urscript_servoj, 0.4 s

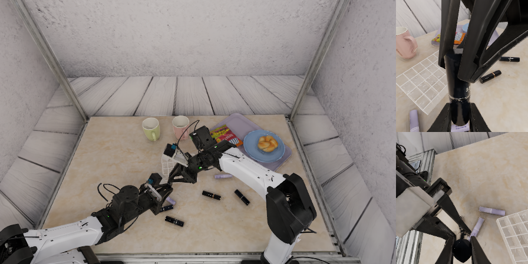R joints 36 99 79 -38 -45 -30, 265 34 189, -11 80 -59, 96 -6 -26, 20. L joints -45 67 18 29 1 0, 247 57 133, 65 -67 -34, -72 -70 0, 19. Camera -129 -57 884, 66 0 -75, 0 -100 0
servoj([0.6322, 1.7247, 1.3754, -0.6648, -0.7916, -0.5234]) # right
rq_move(200) # right
servoj([-0.7857, 1.1715, 0.3200, 0.4988, 0.0161, -0.0025]) # left
rq_move(202) # left

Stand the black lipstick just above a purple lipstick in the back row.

rq_move(217) # right
rq_move(239) # left
